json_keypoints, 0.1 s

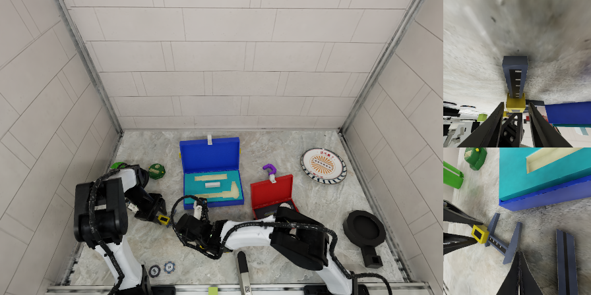R 230 179 16, 51 43 -74, 5 -88 -48, 0. L 263 287 25, -14 -40 -91, 94 -33 0, 38. Camera -122 66 886, 65 -1 -76, -1 -100 1
{"right": {"points": [168.5, 126.8, 105.6, 229.0, 187.6, 21.1, 230.1, 170.1, 11.6]}, "left": {"points": [280.1, 335.1, 133.8, 290.8, 277.6, 25.1, 235.8, 297.0, 25.0]}}

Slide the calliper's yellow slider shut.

{"right": {"points": [168.8, 126.6, 105.6, 229.4, 187.4, 21.1, 230.5, 169.9, 11.6]}, "left": {"points": [279.9, 334.9, 133.8, 289.7, 277.6, 25.1, 236.6, 296.4, 25.0]}}
